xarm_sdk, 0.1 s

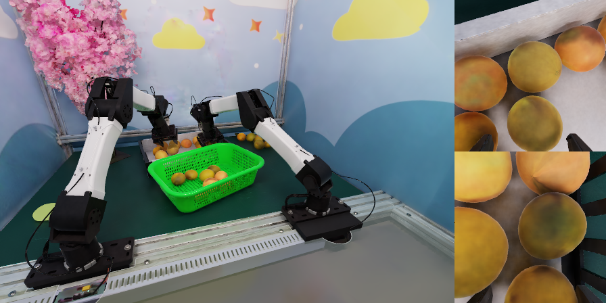R 556 -106 33, 47 -19 -86, 13 -95 29, 67. L 554 99 70, 49 -22 -85, -20 -97 14, 64. Camera -402 90 432, 88 -26 -40, -28 -96 0
right.set_servo_cartesian([556.5, -105.8, 33.1, 161.7, -24.8, 15.7])
right.set_gripper_position(605)
left.set_servo_cartesian([553.5, 99.2, 70.1, 170.5, -31.0, -6.5])
left.set_gripper_position(571)

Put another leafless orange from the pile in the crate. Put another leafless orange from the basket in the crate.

right.set_servo_cartesian([554.8, -110.6, 34.2, 162.7, -24.8, 14.9])
right.set_gripper_position(612)
left.set_servo_cartesian([529.6, 108.6, 101.3, 171.3, -28.7, -6.4])
left.set_gripper_position(559)
